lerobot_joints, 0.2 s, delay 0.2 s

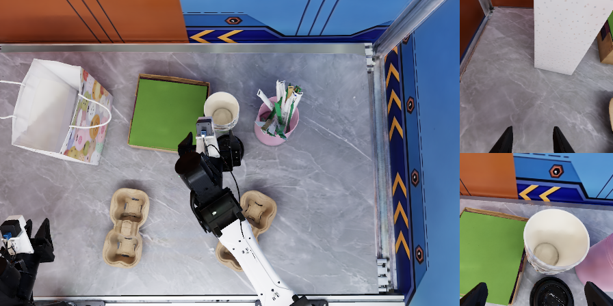R joints 33 103 84 -22 27 17, 458 -93 200, 81 -1 -59, 4 -100 7, 92. L joints 10 34 27 -28 6 4, 248 336 152, 81 5 -58, 7 -100 0, 38. Camera 288 -137 1152, 14 0 -99, -1 -100 0
{"right_j1.pos": 33.4, "right_j2.pos": 103.4, "right_j3.pos": 83.7, "right_j4.pos": -22.1, "right_j5.pos": 26.7, "right_j6.pos": 17.1, "right_grip.pos": 99, "left_j1.pos": 10.3, "left_j2.pos": 34.3, "left_j3.pos": 26.6, "left_j4.pos": -28.2, "left_j5.pos": 6.1, "left_j6.pos": 3.8, "left_grip.pos": 41}

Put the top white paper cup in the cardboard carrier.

{"right_j1.pos": 31.7, "right_j2.pos": 104.1, "right_j3.pos": 84.0, "right_j4.pos": -17.1, "right_j5.pos": 30.2, "right_j6.pos": 19.9, "right_grip.pos": 100, "left_j1.pos": 10.3, "left_j2.pos": 34.3, "left_j3.pos": 26.6, "left_j4.pos": -28.2, "left_j5.pos": 6.1, "left_j6.pos": 3.8, "left_grip.pos": 41}
